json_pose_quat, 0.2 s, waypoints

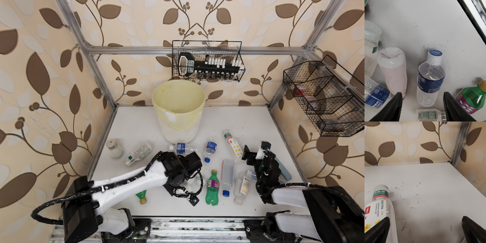R 334 -311 104, 96 -18 -23, -18 -98 3, 93. L 158 93 118, 15 1 -99, -68 73 -9, 55. Camera -57 63 802, 63 1 -77, 1 -100 0
{"right": {"position": [0.334, -0.311, 0.104], "rotation": [0.066, 0.782, -0.063, 0.617], "gripper": 0.093}, "left": {"position": [0.158, 0.093, 0.118], "rotation": [0.070, -0.370, 0.926, -0.023], "gripper": 0.055}}

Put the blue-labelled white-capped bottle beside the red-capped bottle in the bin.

{"left": {"position": [0.143, 0.099, 0.119], "rotation": [0.066, -0.306, 0.949, 0.027], "gripper": 0.052}}
